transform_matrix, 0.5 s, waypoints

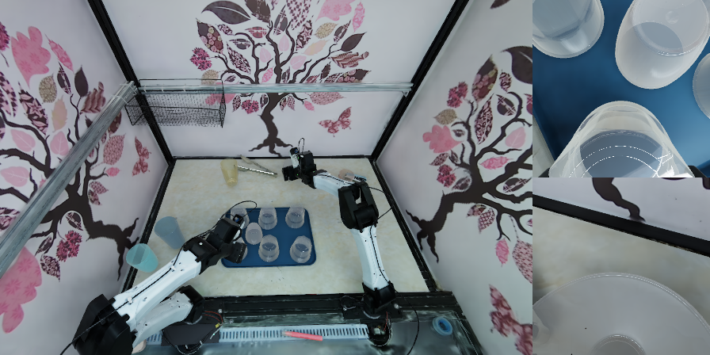R 610 -87 64, 75 29 -59, 35 -94 -1, 90. L 202 173 91, 45 -22 -86, -45 -89 -1, 69. Camera -132 69 878, 64 -2 -76, -3 -100 1
right matrix: 0.558 0.349 0.753 0.610 0.201 -0.937 0.286 -0.087 0.806 -0.008 -0.593 0.064; gripper: 0.090
left matrix: 0.770 -0.448 0.454 0.202 -0.390 -0.894 -0.221 0.173 0.505 -0.006 -0.863 0.091; gripper: 0.069

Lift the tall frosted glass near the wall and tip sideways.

right matrix: 0.555 0.348 0.756 0.611 0.196 -0.938 0.287 -0.087 0.809 -0.011 -0.588 0.065; gripper: 0.050
left matrix: 0.772 -0.447 0.452 0.202 -0.387 -0.895 -0.225 0.173 0.505 -0.001 -0.863 0.088; gripper: 0.028
